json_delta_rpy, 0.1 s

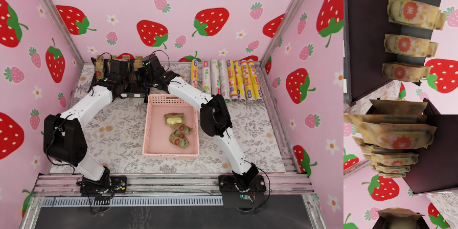R 472 180 186, 52 70 -50, -61 -11 -78, 31. L 450 222 202, 78 8 -62, 61 12 78, 47. Camera -167 -3 889, 51 1 -86, -1 -100 -1

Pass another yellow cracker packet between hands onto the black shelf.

{"right": {"grip": 0.31}, "left": {"position": {"x": -0.4, "y": -0.1, "z": -0.6}, "rotation": {"roll": 0.0, "pitch": 0.1, "yaw": 0.1}, "grip": 0.45}}
